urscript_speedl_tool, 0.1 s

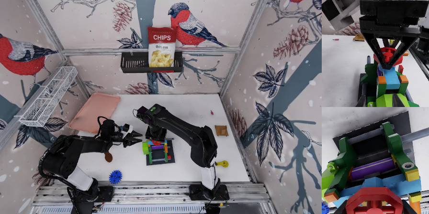R -29 724 363, 2 100 -3, 97 -3 -23, 53. L -127 732 383, 99 12 1, 2 -3 -100, 31. Camera 881, -1 77 64, 100 1 0

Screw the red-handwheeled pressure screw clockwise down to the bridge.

speedl(in_tool([0.000, 0.000, 0.000, 0.00, 0.00, 0.00]), a=5) # right
rq_move(80) # right
speedl(in_tool([0.000, 0.000, 0.000, 0.00, 0.00, 0.00]), a=5) # left
rq_move(175) # left
